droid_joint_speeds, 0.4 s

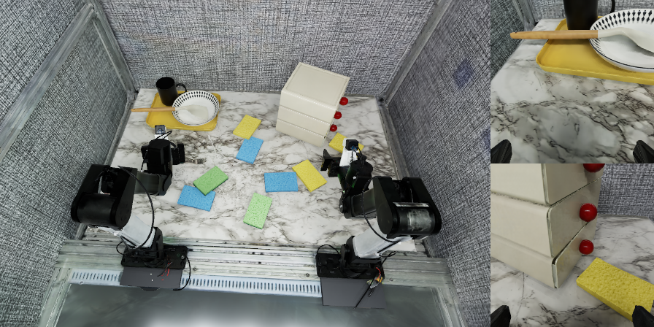R joints 1 89 12 63 -2 0, 366 -294 110, 97 5 -23, 6 -100 0, 93. L joints -4 86 22 38 -19 -1, 376 335 92, 87 27 -42, 24 -96 -13, 93. Camera -200 6 900, 54 3 -84, 5 -100 0

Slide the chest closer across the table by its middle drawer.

[-0.22, 0.11, 0.31, -0.32, -0.44, -0.19, 0.35, 0.00, 0.00, 0.00, 0.00, 0.00, 0.00, 0.00]
